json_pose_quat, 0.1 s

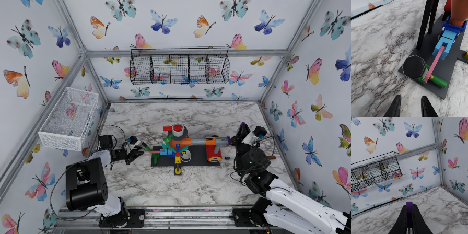R 291 -231 317, 97 -23 8, -20 -94 -27, 9. L 304 249 83, 44 -75 -50, -86 -51 1, 29. Camera -114 60 881, 63 0 -77, -1 -100 0
{"right": {"position": [0.291, -0.231, 0.317], "rotation": [0.017, -0.655, 0.170, -0.736], "gripper": 0.009}, "left": {"position": [0.304, 0.249, 0.083], "rotation": [0.250, 0.754, -0.425, 0.433], "gripper": 0.029}}

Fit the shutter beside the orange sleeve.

{"right": {"position": [0.269, -0.203, 0.351], "rotation": [0.031, -0.597, 0.078, -0.798], "gripper": 0.000}, "left": {"rotation": [0.250, 0.754, -0.426, 0.434]}}
